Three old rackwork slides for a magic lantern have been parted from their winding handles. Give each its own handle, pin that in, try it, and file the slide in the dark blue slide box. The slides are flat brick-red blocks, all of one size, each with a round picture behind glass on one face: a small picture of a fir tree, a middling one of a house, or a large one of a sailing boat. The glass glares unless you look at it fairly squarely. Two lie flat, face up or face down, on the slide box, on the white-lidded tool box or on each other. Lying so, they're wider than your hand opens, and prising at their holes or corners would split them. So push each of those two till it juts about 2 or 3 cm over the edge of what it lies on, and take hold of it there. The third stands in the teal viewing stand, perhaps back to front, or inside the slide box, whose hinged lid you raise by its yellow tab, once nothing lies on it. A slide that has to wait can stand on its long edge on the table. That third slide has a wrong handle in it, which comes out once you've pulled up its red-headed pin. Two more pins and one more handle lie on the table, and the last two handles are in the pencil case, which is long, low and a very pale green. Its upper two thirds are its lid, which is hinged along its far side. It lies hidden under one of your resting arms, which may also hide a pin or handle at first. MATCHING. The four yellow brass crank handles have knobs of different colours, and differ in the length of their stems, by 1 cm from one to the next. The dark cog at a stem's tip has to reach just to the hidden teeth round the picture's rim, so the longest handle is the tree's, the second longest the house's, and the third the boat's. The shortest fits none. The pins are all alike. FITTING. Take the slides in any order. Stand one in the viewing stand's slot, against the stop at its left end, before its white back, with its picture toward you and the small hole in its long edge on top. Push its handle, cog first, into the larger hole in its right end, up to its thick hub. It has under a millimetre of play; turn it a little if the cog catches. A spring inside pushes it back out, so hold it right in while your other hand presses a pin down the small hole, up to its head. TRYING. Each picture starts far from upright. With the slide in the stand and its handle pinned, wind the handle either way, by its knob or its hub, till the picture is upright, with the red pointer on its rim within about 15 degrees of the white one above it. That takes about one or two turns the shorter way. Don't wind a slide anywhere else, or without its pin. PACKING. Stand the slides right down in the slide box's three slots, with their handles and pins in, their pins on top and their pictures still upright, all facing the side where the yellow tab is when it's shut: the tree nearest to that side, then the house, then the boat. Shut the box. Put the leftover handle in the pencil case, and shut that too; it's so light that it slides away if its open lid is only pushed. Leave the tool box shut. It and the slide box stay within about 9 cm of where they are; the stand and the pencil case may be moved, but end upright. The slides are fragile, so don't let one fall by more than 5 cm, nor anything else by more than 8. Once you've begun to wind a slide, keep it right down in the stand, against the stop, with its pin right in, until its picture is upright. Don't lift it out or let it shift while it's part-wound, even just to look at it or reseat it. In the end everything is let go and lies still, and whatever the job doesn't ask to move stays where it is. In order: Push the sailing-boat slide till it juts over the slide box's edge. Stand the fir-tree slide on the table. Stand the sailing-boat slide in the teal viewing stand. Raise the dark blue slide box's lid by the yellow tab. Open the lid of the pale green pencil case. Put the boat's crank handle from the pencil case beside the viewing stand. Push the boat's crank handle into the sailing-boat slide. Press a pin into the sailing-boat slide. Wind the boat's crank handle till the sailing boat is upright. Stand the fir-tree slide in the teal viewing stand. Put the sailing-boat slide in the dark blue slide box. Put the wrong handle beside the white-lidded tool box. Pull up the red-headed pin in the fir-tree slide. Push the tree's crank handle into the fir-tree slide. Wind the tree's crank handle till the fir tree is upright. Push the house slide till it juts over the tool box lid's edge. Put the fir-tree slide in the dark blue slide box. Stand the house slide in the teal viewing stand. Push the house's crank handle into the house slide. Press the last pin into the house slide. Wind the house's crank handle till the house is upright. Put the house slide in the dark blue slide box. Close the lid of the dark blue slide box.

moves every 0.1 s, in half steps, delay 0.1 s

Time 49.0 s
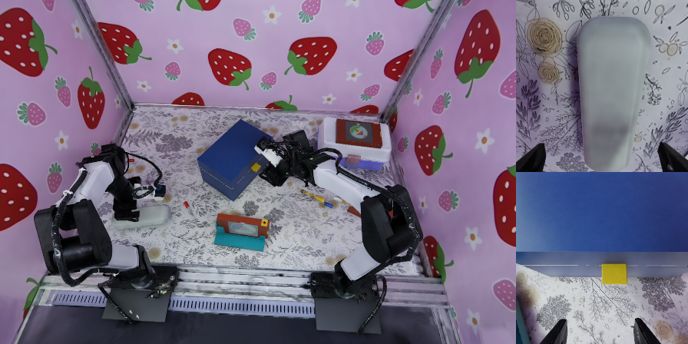C556 R509695383443572540559502581052 L405710354500600503517503402090

R486512531508502508500 L499512482490504501500
R489512527506502506500 L501512478490502501500
R489510523506502506500 L501512476488502501500
R491508520506502506500 L503512474488500499500
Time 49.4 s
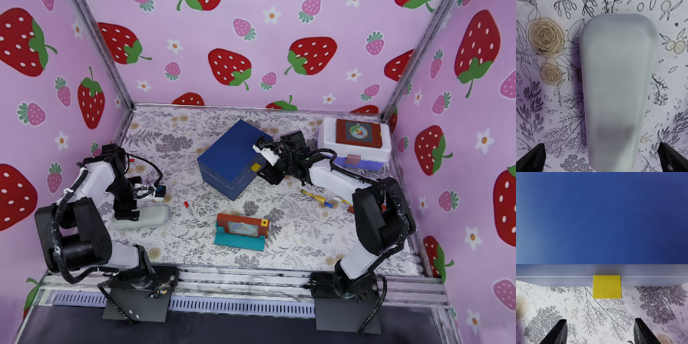C556 R508698386442570541559501580052 L404710355500600504515504401090

R491506520506502506500 L503510476490500499500
R491508518504502504500 L503506482492500498500
R493506516 L501504486494500498500
R495502514504502504500 L502500492
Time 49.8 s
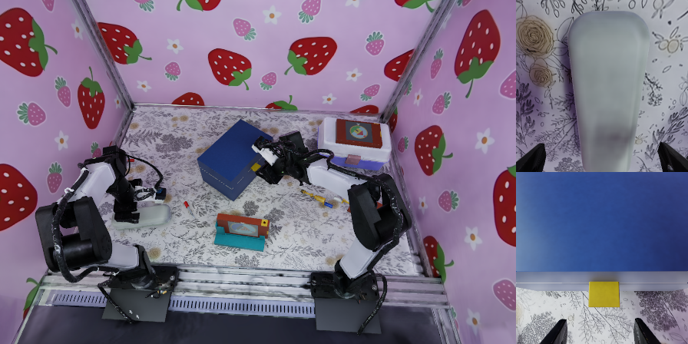C556 R507700388442570542560502580052 L404712353500600501515501401090

R495494512506502504500 L502500494
R495490512506502504500 L502500498
R495492510506502504500
R497492510506502504500
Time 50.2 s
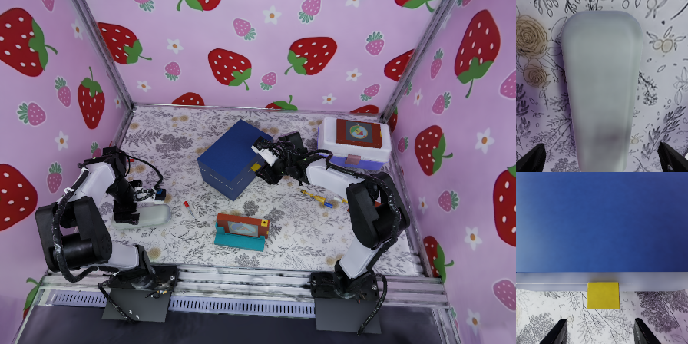C556 R506701388442570542560502580052 L404712352500600500515500401090

R497494510504502504500
R500498506
hold
hold
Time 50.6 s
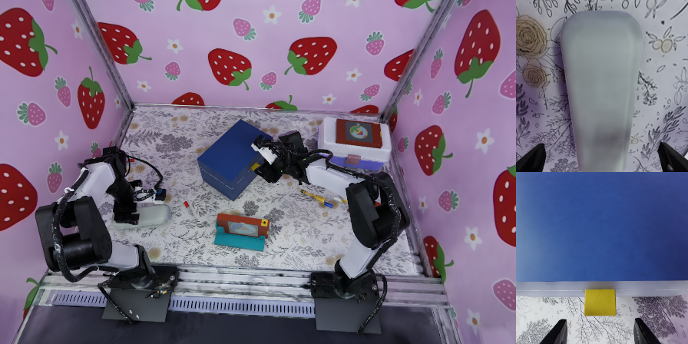C556 R506699390441568544560501580052 L404712352500600500515500401090

R502504498
R502504498
R502504498
R502504498
R502504498
R502504498
R502504498
R502504498
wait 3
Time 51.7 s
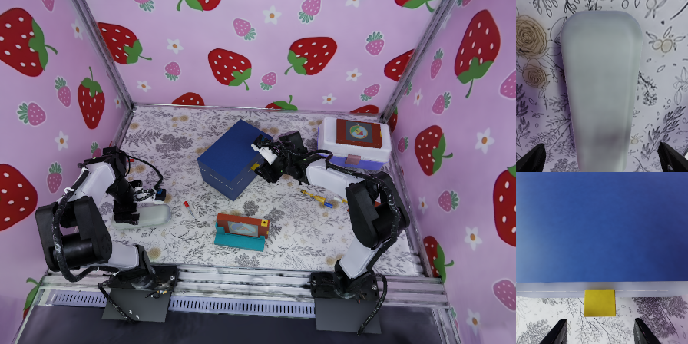C556 R506700390441568544560501580052 L404712352500600500515500401090

R494508504502500500494
R489516511502500500494
R485520513
R483516515
R485508515506502500500
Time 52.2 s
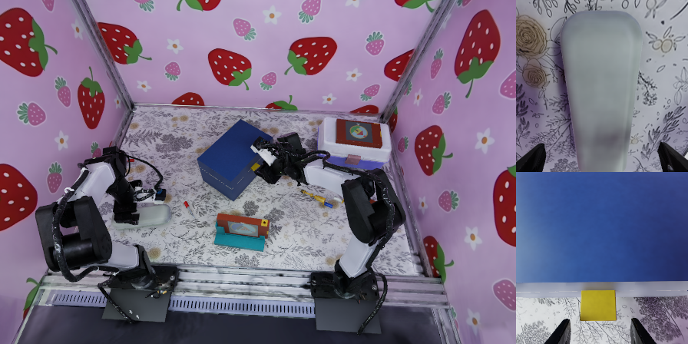C556 R505704390442569543560502580047 L404712352500600500515500401090

R485502515508502502500
R483502513508500500500
R483504513506500500500
R485506511
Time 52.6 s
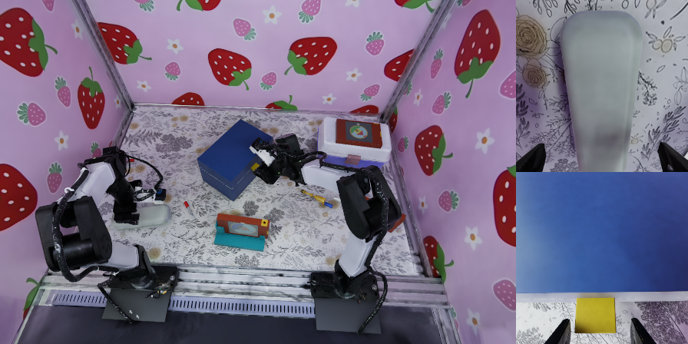C556 R504706392441569543560502580047 L404712352500600500515500401090

R487498511506502500500
R489490511508502500500
R489486511508502500500
R490488508506502500500
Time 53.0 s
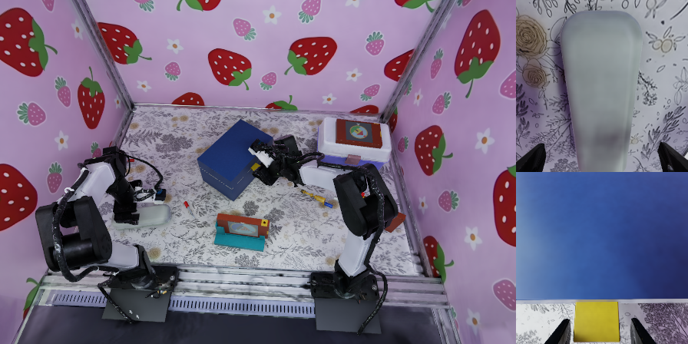C556 R503708392441569542560502580047 L404712352500600500515500401090

R490488508506502500500
R490488508506502500500
R492488508506500500500
R494488508
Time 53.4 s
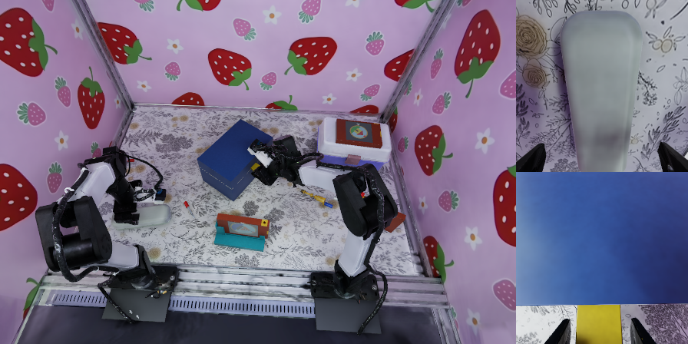C556 R503708392442569543560501580047 L404712352500600500515500401090

R498490508
R498492506
R498494504
hold
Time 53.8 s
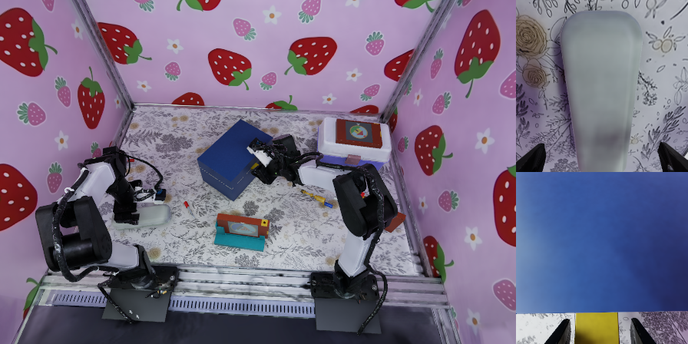C556 R502707393442568544561500579047 L404712352500600500515500401090

hold
R500500498500500500481
R500502498500500500481
R500502498500500500490
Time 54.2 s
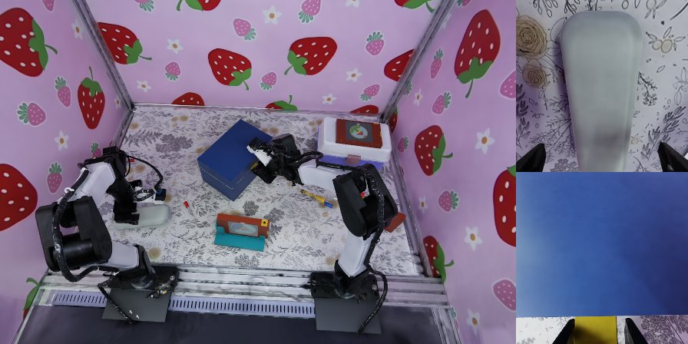C556 R502706393441568544561500580034 L404712352500600500515500401090

R504502502
R504502502
hold
R502480500
R500460500500500502500
R494434504502500506500
R490410508504502508500
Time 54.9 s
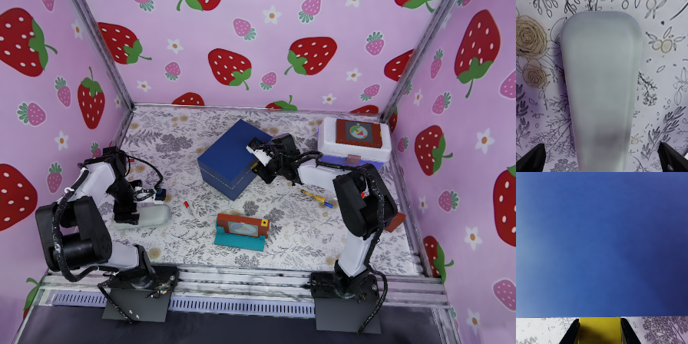C556 R502706393442569544560501580030 L404712352500600500515500401090

R481390515509502512500
R475372521513502515500
R463364530515502519500
R458362534517502521500
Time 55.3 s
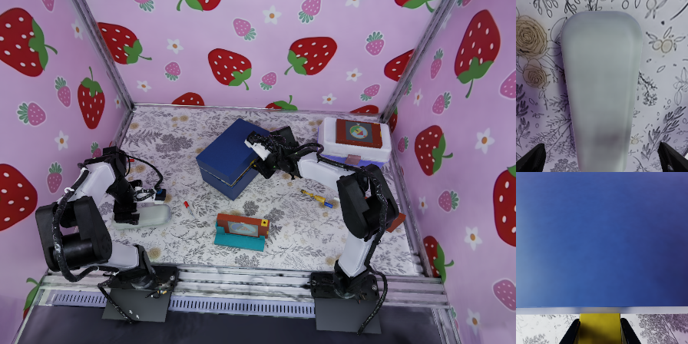C556 R500699394442570542560501580030 L404712352500600500515500401090

R450366539517502521500
R448378539515502521500
R446396541513502519500
R446420541507502516500
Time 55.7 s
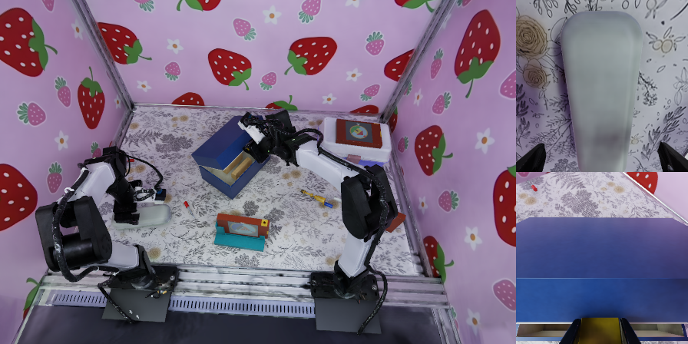C556 R493682400437562548560499580031 L404712352500600500515500401090

R444434543505504514500
R440440545505504512500
R440452545505504510500
R440462547505502510500
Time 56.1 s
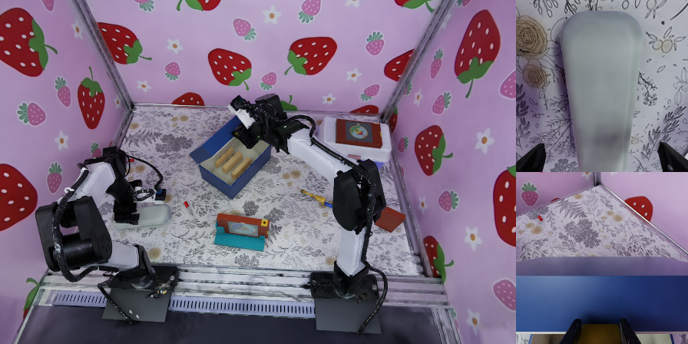C556 R484671407434556550560500580030 L404712352500600500515500401090

R440472547504502508500
R438480547502502508500
R444490543502502506500
R450498537502502504500
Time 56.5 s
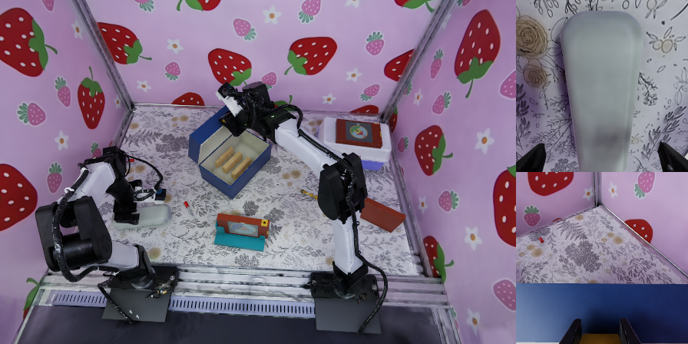C556 R474666415431550552560500580030 L404712352500600500515500401090

R459506530500502504500
R463510526
R477512515
R479514513498502500500
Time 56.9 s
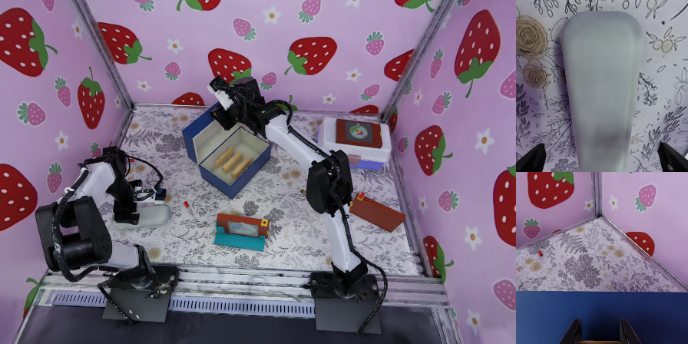C556 R467664420429546553560501580030 L404712352500600500515500401090

R481516511
R477516515
R483516511
R486518507498502498500
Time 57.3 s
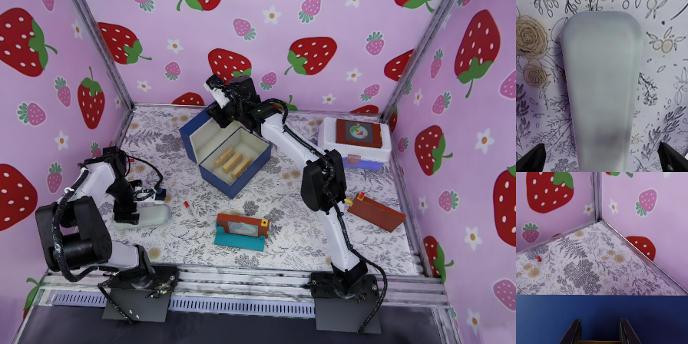C556 R464664423428545553560501580030 L404712352500600500515500401090

R488518507
R484518509
R481520511498500498500
R482520509
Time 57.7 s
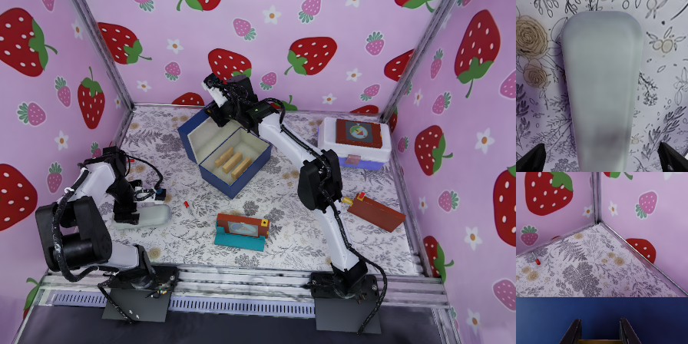C556 R462665424428544554560501580030 L404712352500600500515500401090

R490518505
R494518500
R498518498
R498518498
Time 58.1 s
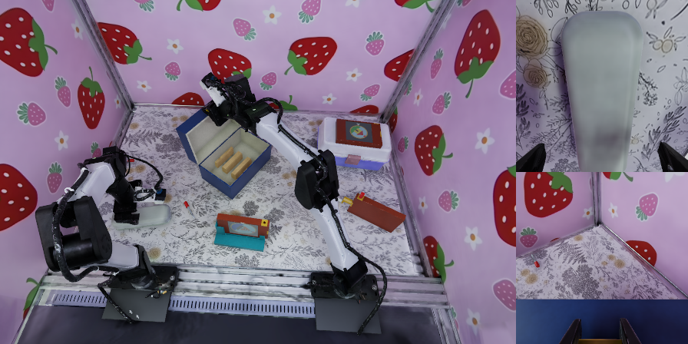C556 R461665425428544554560501580030 L404712352500600500515500401090

R498518498
R498518498
R498518498
R498516498
R498516498
R498516498
R500516496
R500516496
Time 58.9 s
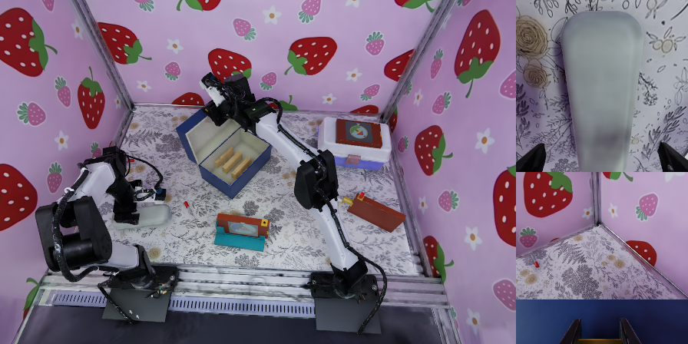C556 R460665425428544554560501580030 L404712352500600500515500401090

R500516496
R500516496
R500514496
R500514496
R500514496
R500514498
R500514498
R500514498
R500514498
R502514498
R502514498 L498512502
R502514498 L496526504502500502500
R502514498 L496538504
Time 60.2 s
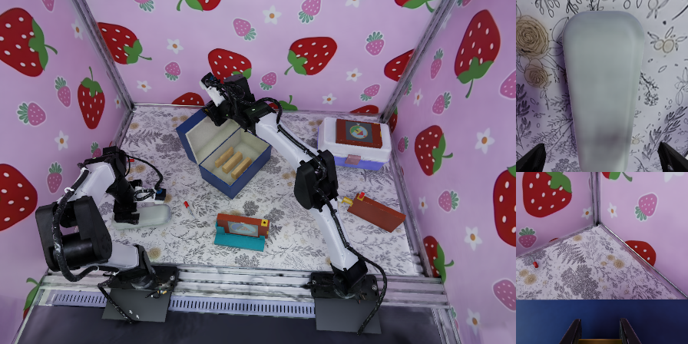C556 R460665425428544554561500580030 L404712353500600501515501401090

R502514498 L498546496
R502514498 L500548492
R502514498 L498548494
R502514498 L498544492
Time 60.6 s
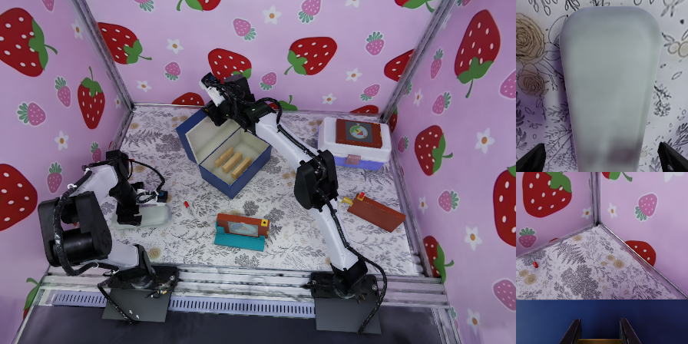C556 R460665425428544554561500580030 L404717354500600501515501401090

R502514498 L499540490498500500500
R502514498 L499528490
R502514498 L498520492
R502514498 L499514490
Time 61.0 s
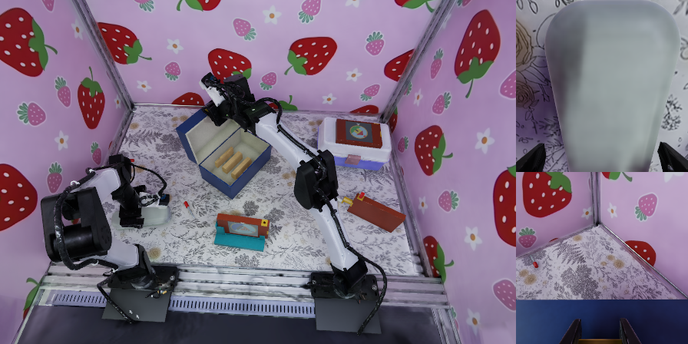C556 R460665425428544554561500580030 L404722354500600502515501401090

R502514498 L499512488
R502514498 L499512484
R502514498 L501512484
R502514498 L499510486494500500470
